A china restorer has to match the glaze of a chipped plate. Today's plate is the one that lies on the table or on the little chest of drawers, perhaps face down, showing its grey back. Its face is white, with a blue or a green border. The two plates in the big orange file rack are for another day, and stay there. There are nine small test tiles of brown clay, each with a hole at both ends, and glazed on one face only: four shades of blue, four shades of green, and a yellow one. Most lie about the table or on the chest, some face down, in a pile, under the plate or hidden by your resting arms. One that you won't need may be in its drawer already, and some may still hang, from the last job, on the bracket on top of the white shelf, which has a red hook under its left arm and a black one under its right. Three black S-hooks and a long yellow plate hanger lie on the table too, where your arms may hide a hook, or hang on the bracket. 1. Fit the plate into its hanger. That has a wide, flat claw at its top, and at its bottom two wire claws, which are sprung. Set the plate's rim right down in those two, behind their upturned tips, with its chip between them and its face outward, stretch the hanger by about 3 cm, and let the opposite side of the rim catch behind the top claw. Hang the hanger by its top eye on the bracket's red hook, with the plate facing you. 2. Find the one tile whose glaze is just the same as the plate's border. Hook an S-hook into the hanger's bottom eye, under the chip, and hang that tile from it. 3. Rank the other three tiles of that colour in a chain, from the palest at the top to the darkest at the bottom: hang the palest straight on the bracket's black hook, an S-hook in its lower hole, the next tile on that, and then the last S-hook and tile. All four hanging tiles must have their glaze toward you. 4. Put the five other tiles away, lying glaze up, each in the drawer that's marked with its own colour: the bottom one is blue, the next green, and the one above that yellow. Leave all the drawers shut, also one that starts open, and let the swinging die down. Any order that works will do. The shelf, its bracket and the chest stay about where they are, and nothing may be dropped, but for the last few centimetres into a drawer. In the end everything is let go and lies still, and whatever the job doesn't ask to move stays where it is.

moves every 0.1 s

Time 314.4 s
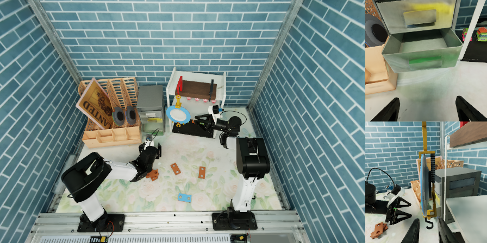C550 R516666388403490522522505597026 L457713378496535594600506502073

R499497499 L503494511519493493500
R500497499 L499473505516495492500
R500497500 L498476502512496493500
R500497500 L498486499507498496500
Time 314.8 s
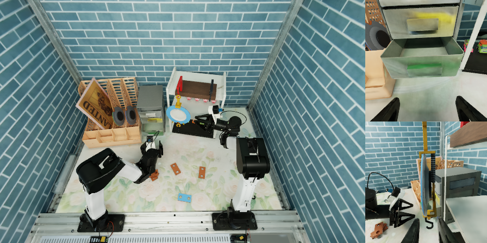C550 R516666388403490522522505597026 L458710381493523597600501506073

R500497500 L499492498504499498500
R500497500 L499497497
R500497500 L499499497
R500497500 L499500498
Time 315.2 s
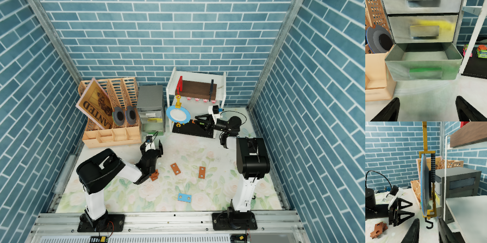C550 R516666388403490522522505597026 L458709381493521598600500507073

R500497500
R500497500
R500497500
R500497500
R500498500
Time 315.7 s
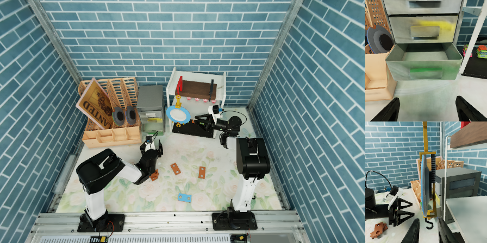C550 R516666387403490522522505597026 L458708381493520598600500507073

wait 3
L499501509
L498501517
L498500522
L499500520
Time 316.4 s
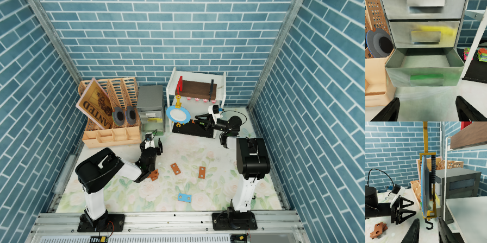C550 R516666387403490522522504597026 L457706384493519598600498507073

L500505517
L501509515498502502500
L501510516498501502500
L500509515
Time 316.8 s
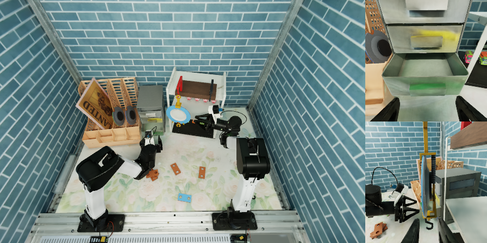C550 R516666387403490522522504597026 L457706387493519598600499507073

L501508514
L500508514
L499508515
L499508514
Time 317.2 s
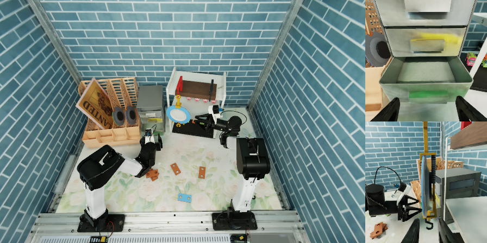C550 R516666387403490522522504597026 L456706390493519598600499508073

L500508511
L501509508
L501509507
L501509506
L500509506498500501491
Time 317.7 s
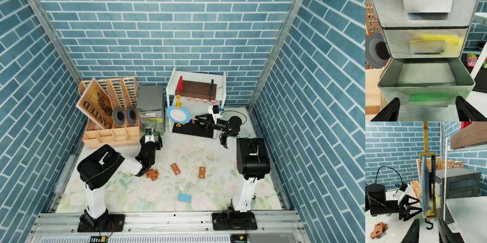C550 R516666387403490522522504597026 L456706391493519598600499507071

L500509506498500501491
L500508505498500501482
L500505503499500500482
L500501502500500500482
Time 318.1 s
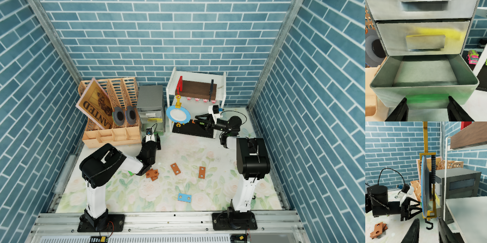C550 R516666387403490522522504597026 L457708392494521598600500507050

L500500501500499500482
L500500500500499500491
L500500500500500500491
L500500500500500500491
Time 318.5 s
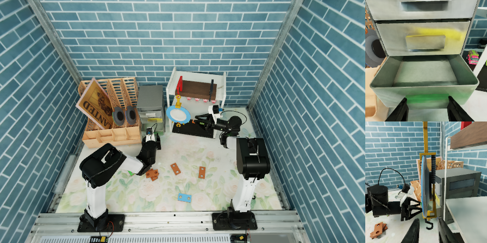C550 R516666387403490522522504597026 L457708393493521598600500507050

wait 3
L500500492501499499490
L501499484
L501500471
L499500461
L499500463
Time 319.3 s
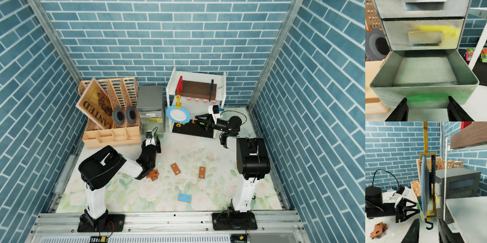C550 R516666387403490522522504597026 L457708386493520598600500507050

L499500468
L499500473
L498500474
L498500477
